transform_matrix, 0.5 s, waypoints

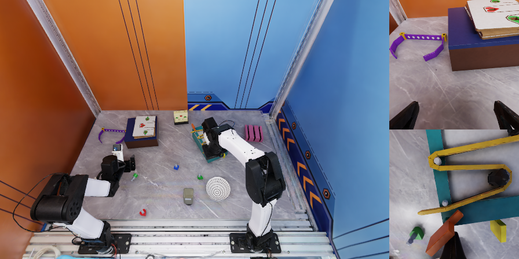R 366 -148 100, 22 4 -97, 32 -95 4, 0. L 379 309 58, 89 8 -44, 6 -100 -7, 92. Camera -134 -58 879, 65 0 -76, 0 -100 0
right matrix: 0.920 0.323 0.223 0.366 0.323 -0.946 0.036 -0.148 0.222 0.039 -0.974 0.100; gripper: 0.000
left matrix: 0.448 0.059 0.892 0.379 -0.033 -0.996 0.082 0.309 0.894 -0.067 -0.444 0.058; gripper: 0.092

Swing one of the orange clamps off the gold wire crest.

right matrix: 0.911 0.353 0.214 0.364 0.344 -0.935 0.079 -0.130 0.228 0.002 -0.974 0.103
left matrix: 0.447 0.059 0.893 0.380 -0.033 -0.996 0.082 0.309 0.894 -0.066 -0.443 0.059
